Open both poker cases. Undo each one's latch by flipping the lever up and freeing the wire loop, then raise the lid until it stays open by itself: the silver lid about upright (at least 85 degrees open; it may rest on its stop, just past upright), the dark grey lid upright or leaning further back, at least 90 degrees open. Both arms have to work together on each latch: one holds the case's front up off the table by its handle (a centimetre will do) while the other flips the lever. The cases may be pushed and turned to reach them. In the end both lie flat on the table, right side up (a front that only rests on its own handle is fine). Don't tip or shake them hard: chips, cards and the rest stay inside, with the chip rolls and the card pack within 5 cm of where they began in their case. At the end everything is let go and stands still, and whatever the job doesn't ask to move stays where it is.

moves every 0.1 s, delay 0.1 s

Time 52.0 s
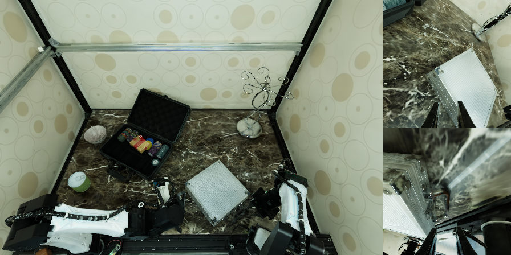C551 R560706311460592497557522421025 L490692322541552575582443496024

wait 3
R498503501
R497505501501501499500
R494513502
R493519505503502497500
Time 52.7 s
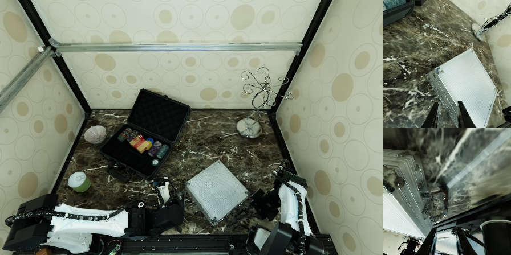C551 R559707310460592496557522421025 L490692322541552575582443496024

R491525507503502498500
R492525509504503498500
R494522512504503498500
R495518513505503498500
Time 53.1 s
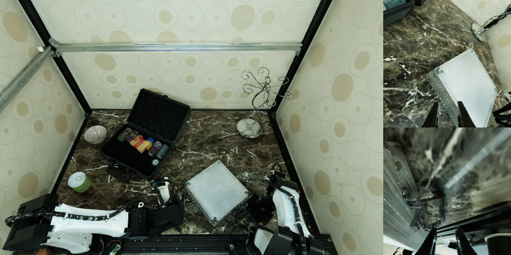C551 R555715308461592495557520421025 L490692322541552575582443496024

R498511514505503499500
R498510512504503499500
R498509512504502499500
R496510509503501500500
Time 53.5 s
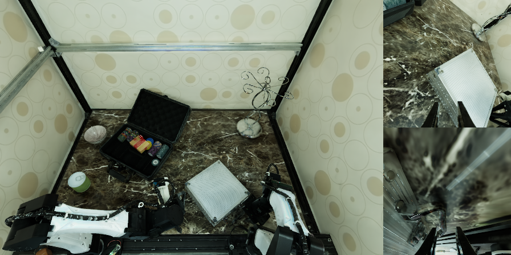C551 R554718309462592497557521420025 L490692322541552575582443496024

R496510508
R497509508
R496509508
R497507509
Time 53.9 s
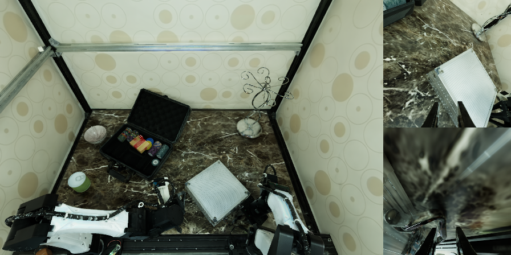C551 R553721309462592497557521420025 L490692322541552575582443496024

R498505508
R499503508
R499502507
R499501507
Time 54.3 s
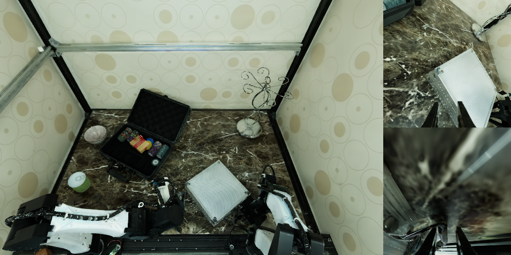C551 R553722310462593498556521420025 L490692322541552575582443496024

R499501506502501500474
R499501505501501500474
R500500503500501500489
R501501502500501499489
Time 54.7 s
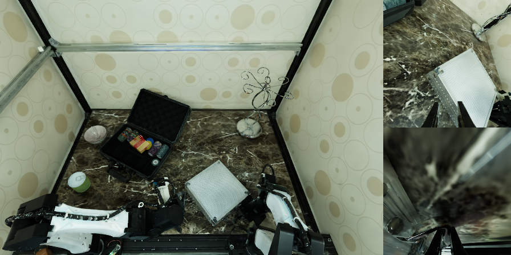C551 R552722311461592499556523420011 L490692322541552575582443496024

R501501503500501499489
R501501503
R501501503
R501500503
R501500503
